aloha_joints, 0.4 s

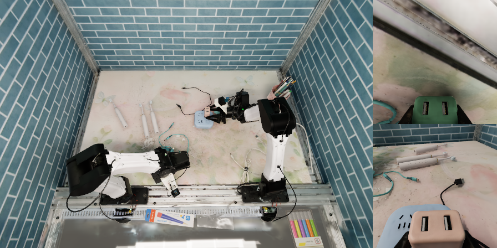R joints 9 128 61 28 -72 -37, 400 -82 49, 9 97 -20, 100 -10 -2, 52. L joints -68 81 37 -47 -10 80, 97 141 21, 16 9 -98, -52 86 0, 41. Camera -157 50 930, 49 -2 -87, -2 -100 1
[-1.185, 1.412, 0.642, -0.828, -0.180, 1.401, 0.44, 0.150, 2.241, 1.062, 0.491, -1.260, -0.644, 0.56]

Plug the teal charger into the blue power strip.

[-1.128, 1.305, 0.696, -0.920, -0.142, 1.421, 0.00, 0.072, 2.136, 1.108, 0.145, -1.327, -0.864, 0.55]
